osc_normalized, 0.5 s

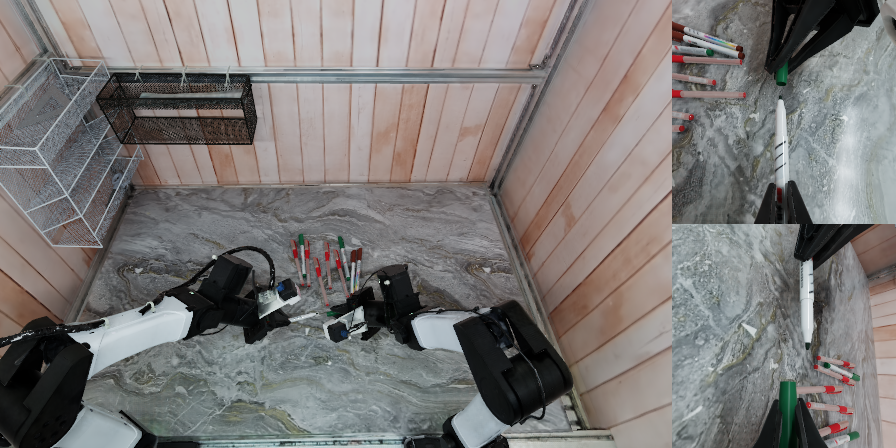R 287 -74 58, 33 77 -55, 69 20 69, 11. L 256 45 81, 17 -67 -72, -96 -27 2, 9. Camera -129 -61 878, 64 -1 -77, -2 -100 0

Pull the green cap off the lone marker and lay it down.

[0.002, 0.002, -0.002, 0.003, -0.003, 0.005, 1.00, 0.002, -0.004, 0.006, -0.002, -0.003, 0.000, 1.00]
